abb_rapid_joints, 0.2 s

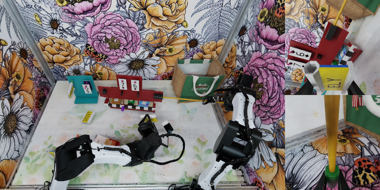R joints -30 104 94 -48 1 -109, 406 -531 180, 46 -27 -85, 86 -11 50, 17. L joints -70 117 69 32 -64 50, 311 -101 170, 99 -8 -12, -14 -42 -90, 54. Camera -135 -58 885, 65 -1 -76, -1 -100 1
T_ROB_R: MoveAbsJ [-29.5,104.4,94.2,-47.9,0.7,-109.0], vmax, fine, tool0;
T_ROB_R: g_MoveTo 17.3;
T_ROB_L: MoveAbsJ [-69.8,117.1,69.2,32.2,-64.4,50.4], vmax, fine, tool0;
T_ROB_L: g_MoveTo 54.1;

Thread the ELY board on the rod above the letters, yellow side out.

T_ROB_R: g_MoveTo 3.6;
T_ROB_L: MoveAbsJ [-63.4,128.4,77.9,47.8,-69.1,82.4], vmax, fine, tool0;
T_ROB_L: g_MoveTo 43.4;
